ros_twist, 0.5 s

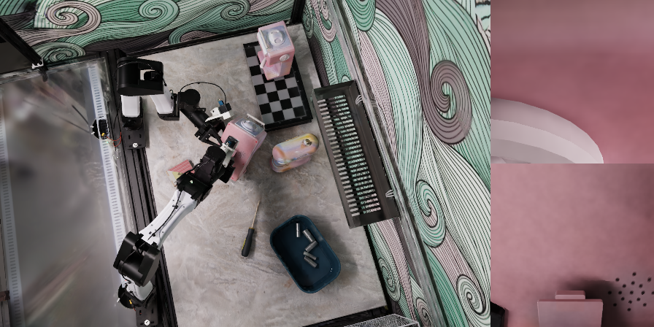R 331 100 143, 45 52 -73, 75 -66 -1, 25. L 321 159 111, 61 -78 -13, -46 -47 75, 47. Camera 343 -236 1417, 3 23 -97, 99 -13 0

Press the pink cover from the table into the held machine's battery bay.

right_twist: {linear: {x: 0.000, y: 0.000, z: 0.000}, angular: {x: 0.00, y: 0.00, z: -0.01}}
right_gripper: {position: 0.000}
left_twist: {linear: {x: 0.000, y: 0.000, z: 0.000}, angular: {x: 0.00, y: 0.00, z: 0.00}}
left_gripper: {position: 0.001}
